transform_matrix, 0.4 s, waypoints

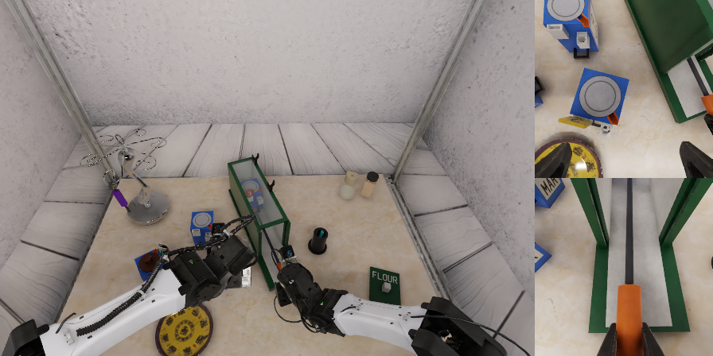R 290 -75 68, 70 24 -67, 31 -95 -3, 20. L 271 90 169, 57 -2 -82, 1 -100 3, 94. Camera -75 5 863, 69 -4 -72, -4 -100 2
right matrix: 0.644 0.308 0.701 0.290 0.189 -0.951 0.245 -0.075 0.742 -0.025 -0.670 0.068; gripper: 0.020
left matrix: 0.822 0.009 0.570 0.271 0.026 -0.999 -0.023 0.090 0.569 0.033 -0.822 0.169; gripper: 0.094

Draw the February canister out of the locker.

right matrix: 0.695 0.255 0.672 0.250 0.176 -0.967 0.185 -0.089 0.697 -0.010 -0.717 0.071; gripper: 0.000
left matrix: 0.746 0.335 0.576 0.273 0.273 -0.942 0.193 0.047 0.608 0.013 -0.794 0.162
